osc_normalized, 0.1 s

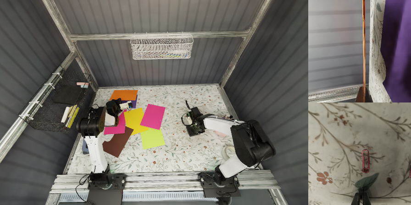R 280 -218 14, 18 2 -98, 23 -97 2, 6. L 550 313 72, 98 -1 -22, -22 1 -98, 0. Camera -79 23 821, 62 2 -79, -1 -100 -3

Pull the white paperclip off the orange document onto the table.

[0.000, 0.000, 0.000, 0.000, 0.000, 0.000, 0.98, 0.000, 0.000, 0.000, 0.003, -0.003, -0.003, 1.00]
